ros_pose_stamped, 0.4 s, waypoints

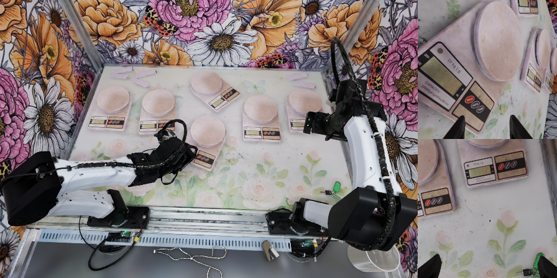R 265 -363 191, 39 -8 -92, -22 -98 0, 92. L 218 71 89, 63 -43 -65, 29 -64 71, 42. Camera -167 -12 842, 51 2 -86, 4 -100 0
right_pose: {position: {x: 0.2654, y: -0.3627, z: 0.1907}, orientation: {x: 0.974, y: -0.108, z: 0.200, w: 0.020}}
right_gripper: {position: 0.0923}
left_pose: {position: {x: 0.2182, y: 0.0708, z: 0.0894}, orientation: {x: 0.867, y: 0.269, z: 0.260, w: 0.330}}
left_gripper: {position: 0.0424}

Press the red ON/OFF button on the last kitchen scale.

right_pose: {position: {x: 0.2659, y: -0.3634, z: 0.1911}, orientation: {x: 0.974, y: -0.107, z: 0.201, w: 0.023}}
right_gripper: {position: 0.0930}
left_pose: {position: {x: 0.2222, y: 0.0583, z: 0.0893}, orientation: {x: 0.943, y: 0.092, z: 0.216, w: 0.236}}
left_gripper: {position: 0.0202}
